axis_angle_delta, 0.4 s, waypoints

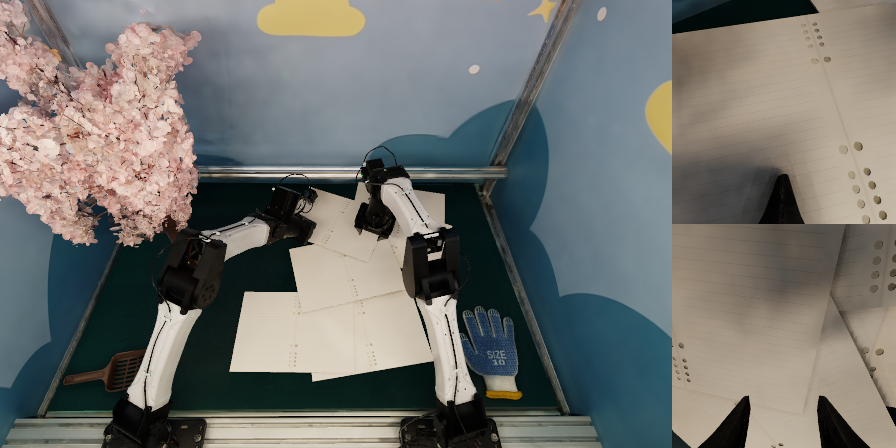R 502 -167 64, 11 10 -99, -32 -94 -14, 51. L 564 12 18, 56 -42 -72, -58 -81 3, 0. Camera -130 -63 885, 63 -1 -78, 0 -100 1

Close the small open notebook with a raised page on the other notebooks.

right position: -0.4 0.0 -1.0; rotation: -0.23 0.97 -0.01 2.0; gripper: 5.0
left position: 0.8 0.2 2.2; rotation: -0.15 -0.98 0.11 2.4
